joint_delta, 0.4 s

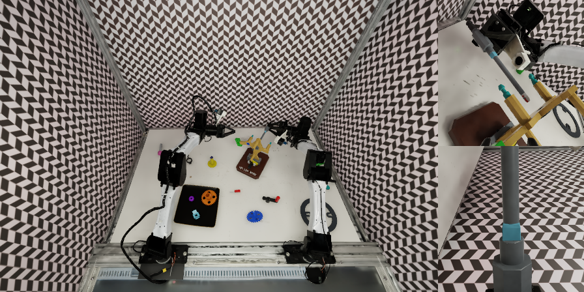R joints -9 156 123 36 -83 -88, 614 -223 139, 28 96 0, 0 0 100, 22. L joints -15 142 121 -4 69 -15, 539 -2 188, 7 -99 -15, -77 -15 62, 24. Camera -120 56 881, 63 1 -78, 0 -100 -2

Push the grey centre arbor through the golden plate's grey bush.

R497469447520498500478 L500500500500500500501
